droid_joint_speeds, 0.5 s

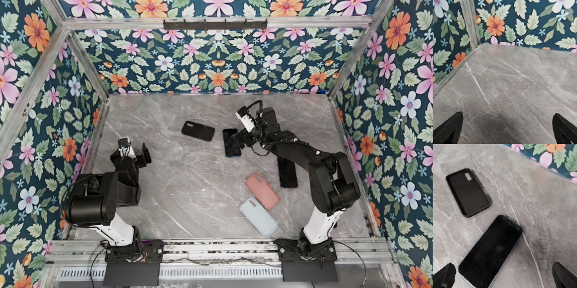R joints 21 103 65 -4 -13 -14, 443 -97 123, 59 47 -66, 64 -77 3, 95. L joints 4 95 16 65 -8 -2, 379 355 103, 95 21 -25, 21 -98 -2, 95. Camera -121 10 970, 51 0 -86, -1 -100 -1

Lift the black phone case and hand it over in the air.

[0.13, 0.59, 0.84, -0.47, -0.15, -0.26, 0.00, 0.00, 0.00, 0.00, 0.00, 0.00, 0.00, 0.00]
